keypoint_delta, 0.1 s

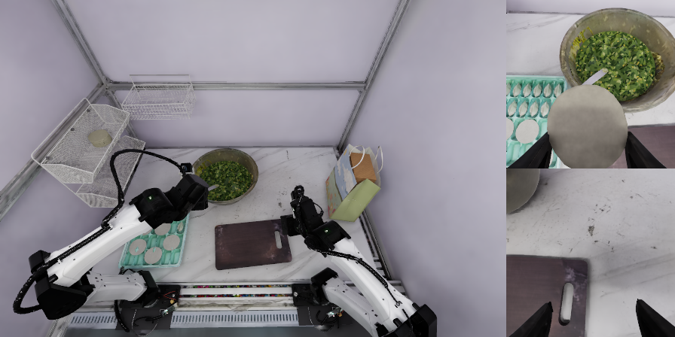R 154 736 359, -12 78 61, 98 0 19, 79. L -204 625 397, -3 71 70, 100 0 5, 63. Camera 876, 0 77 64, 100 0 0

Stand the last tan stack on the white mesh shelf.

R500500500496500499504500501 L448465510480501504490497495
